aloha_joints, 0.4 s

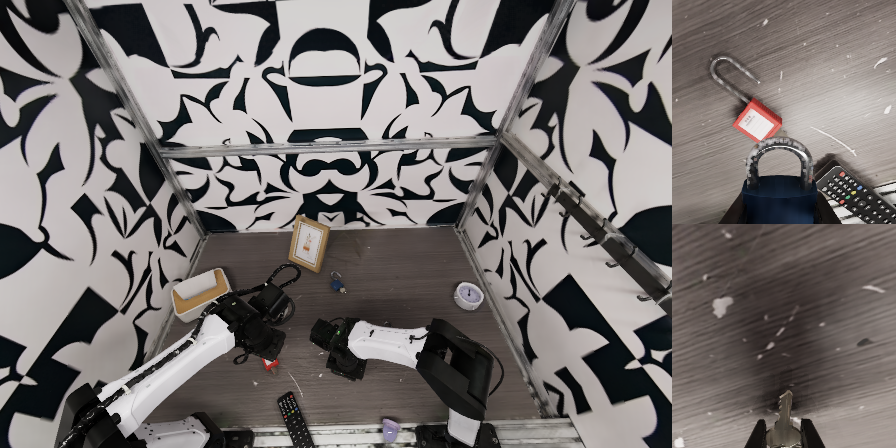R joints 57 106 65 -50 0 77, 168 -39 23, -1 -1 -100, -34 -94 1, 21. L joints -36 78 62 -67 -2 -15, 196 168 137, 9 -3 -100, -35 -94 0, 37. Camera -62 -17 877, 70 0 -72, -2 -100 -2
[-0.623, 1.353, 1.074, -1.170, -0.043, -0.269, 0.39, 0.995, 1.850, 1.129, -0.871, -0.006, 1.351, 0.22]

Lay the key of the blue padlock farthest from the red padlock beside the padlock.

[-0.623, 1.353, 1.074, -1.170, -0.043, -0.269, 0.00, 0.996, 1.853, 1.133, -0.872, -0.006, 1.353, 0.48]
